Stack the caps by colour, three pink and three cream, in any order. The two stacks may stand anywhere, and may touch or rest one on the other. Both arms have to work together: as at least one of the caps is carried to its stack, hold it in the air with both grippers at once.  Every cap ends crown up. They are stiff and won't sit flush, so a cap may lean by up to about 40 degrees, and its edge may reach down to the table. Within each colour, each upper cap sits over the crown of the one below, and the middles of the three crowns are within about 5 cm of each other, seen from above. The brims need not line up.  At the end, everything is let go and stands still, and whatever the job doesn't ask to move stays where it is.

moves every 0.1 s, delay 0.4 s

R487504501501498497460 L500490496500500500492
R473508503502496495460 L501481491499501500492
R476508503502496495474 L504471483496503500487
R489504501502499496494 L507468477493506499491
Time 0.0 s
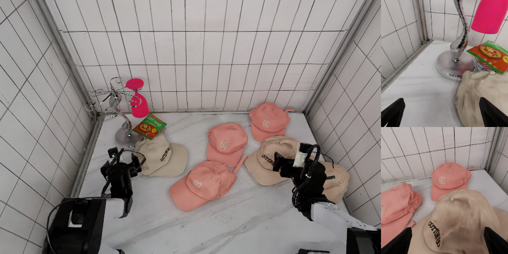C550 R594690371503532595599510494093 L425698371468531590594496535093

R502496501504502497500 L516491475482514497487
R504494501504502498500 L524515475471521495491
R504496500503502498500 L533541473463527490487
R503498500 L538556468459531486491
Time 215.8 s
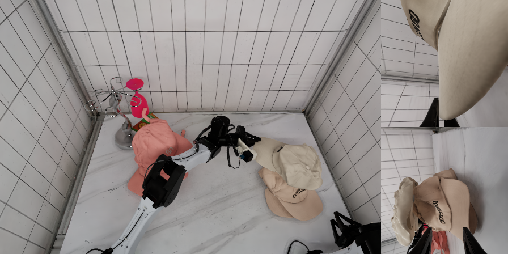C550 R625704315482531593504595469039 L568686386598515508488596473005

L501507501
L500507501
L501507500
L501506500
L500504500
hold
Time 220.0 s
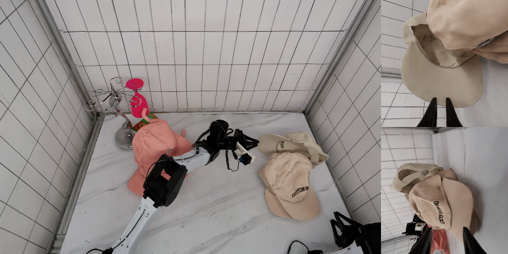C550 R625704315482531593504595469039 L567692386598515510488595472009

L500502500499500501506
L500502500499500501506
hold
hold
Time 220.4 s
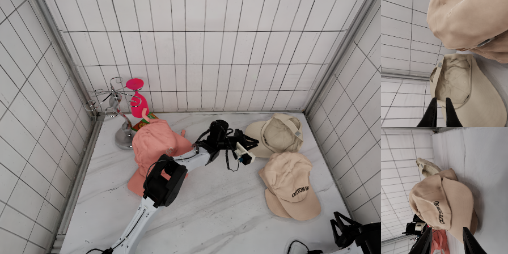C550 R625704315482531593504595469039 L567692386598515510488595472009

hold
hold
hold
hold
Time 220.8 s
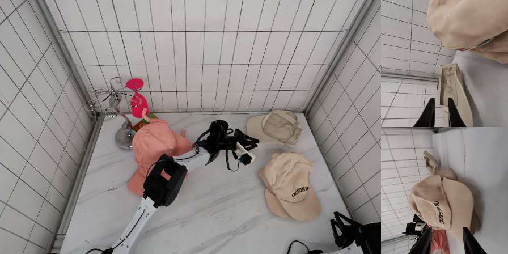C550 R625704315482531593504595469039 L567692386598516510488595472014

L500498500
L500497501
L500497500
L500497500
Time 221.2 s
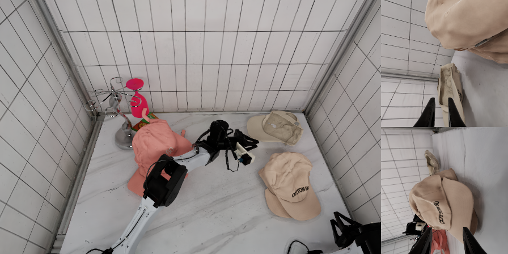C550 R625704315482531593504595469039 L567693386598517510487595471014

L500497500
L500497501
L500497500
L500497500
L500497500
L500497500
L500498500
R499492502498495494500 L498487501501500499507
R498484504495490488500 L496476501501500499507
R492475508491481479500 L488457502502500499510
R487470510488475474500 L480438502503500499506
R477473512483468468500 L459419506508498497509
R472477513480464463500 L442410507512496496507
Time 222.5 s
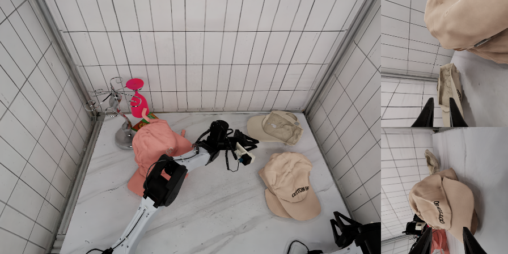C550 R624702316480533592510594468039 L567693386598517510486595471021

R473482516478464455500 L428420502513495496507
R481484518478467450500 L424435498513495498500
R493478531485475443500 L424449489512496499500
R506469545494482437500 L426453483513496499500
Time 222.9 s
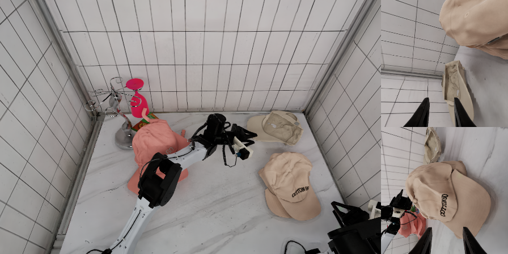C550 R618691322467553578554579470039 L558678389598516514488596474032

R512457560507491439500 L434453481512498499500
R515445571518499443500 L442449482511500499500
R511437578525504449500 L456455485508502499500
R505431583529506453500 L466468484504503500500
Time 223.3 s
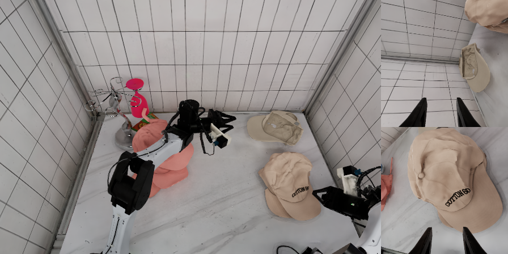C550 R604683331474579555594533497039 L533661389596514525490598482035

R496435587528507454500 L482485485500504500500
R488442589527508453500 L492495487499504501500
R479461587521508449500 L497499488498503501500
R475475584516509446500 L498498490
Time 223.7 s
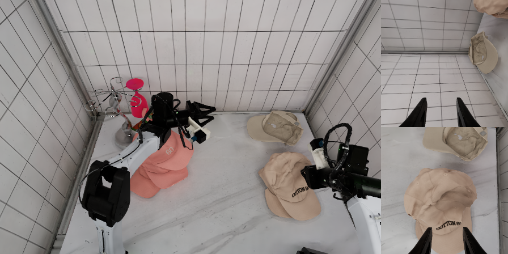C550 R597671350503576565597481517039 L516646388595509529492599493035

R473494575510509446500 L498496490
R471506567507509448500 L498495491
R472520554505509452500 L498495492
R472528547503508456500 L498495494
